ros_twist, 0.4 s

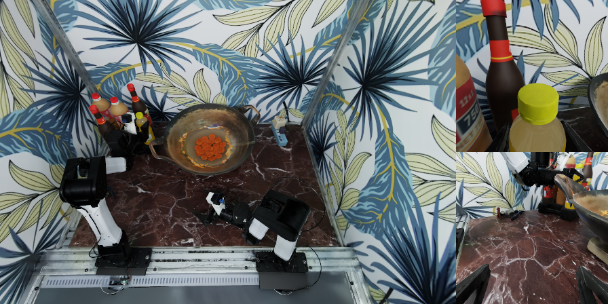R 186 19 127, 40 92 -5, 92 -40 -1, 92. L 539 328 203, 99 -16 -1, -16 -99 0, 51. Camera -128 -67 902, 59 -2 -81, 2 -100 4

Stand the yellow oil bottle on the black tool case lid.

right_twist: {linear: {x: 0.000, y: 0.000, z: 0.001}, angular: {x: 0.00, y: 0.00, z: 0.00}}
right_gripper: {position: 0.092}
left_twist: {linear: {x: 0.000, y: -0.001, z: 0.003}, angular: {x: -0.01, y: -0.01, z: -0.02}}
left_gripper: {position: 0.068}
